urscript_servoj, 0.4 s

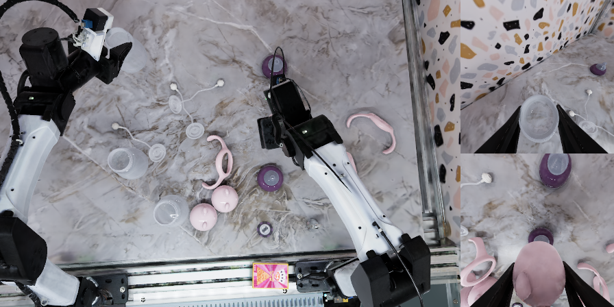R joints 21 102 77 -50 3 13, 361 -178 99, 25 4 -97, 14 -99 0, 66. L joints -8 117 90 -8 25 18, 557 169 174, 68 -52 -52, -61 -79 -2, 48. Camera 221 -45 943, 10 -2 -99, -6 -100 1
servoj([0.3637, 1.7826, 1.3425, -0.8810, 0.0448, 0.2214]) # right
rq_move(76) # right
servoj([-0.1324, 2.0354, 1.5644, -0.1367, 0.4411, 0.3212]) # left
rq_move(124) # left

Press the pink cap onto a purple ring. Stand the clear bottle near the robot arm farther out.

rq_move(106) # right
servoj([-0.1453, 2.0774, 1.5432, -0.0901, 0.4168, 0.3128]) # left
rq_move(139) # left
